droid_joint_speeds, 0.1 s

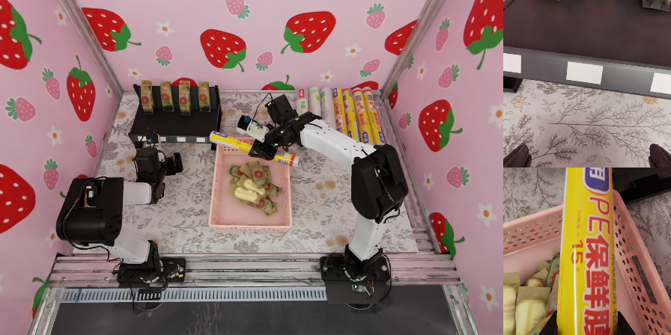R joints 33 105 82 -36 -22 -30, 353 -7 139, 22 58 -79, 93 -37 -1, 39. L joints -1 89 25 34 -6 -4, 378 318 61, 85 9 -52, 11 -99 1, 94. Camera -167 -3 889, 51 1 -86, -1 -100 -1

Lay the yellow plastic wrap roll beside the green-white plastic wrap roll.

[-0.15, 0.23, 0.35, -0.06, 0.20, 0.31, 0.64, 0.00, 0.00, 0.00, 0.00, 0.00, 0.00, 0.00]
